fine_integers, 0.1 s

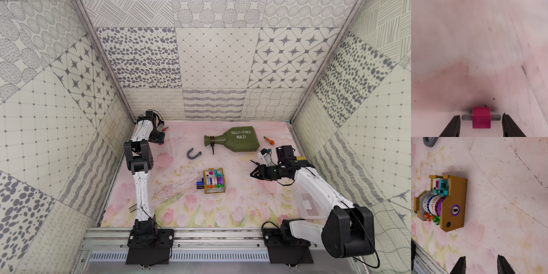R 249 -184 126, 25 60 -76, 16 -80 -58, 31. L 533 359 25, 20 -4 -98, -22 -98 0, 42. Camera -128 62 882, 63 0 -77, 0 -100 0
24905,-18421,12621,-24717,-1032,-3843,3095,53292,35910,2508,30851,-3455,3149,4160

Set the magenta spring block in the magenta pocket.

24910,-18420,12623,-24707,-1048,-3866,2988,53292,35910,2508,30861,-3451,3143,0
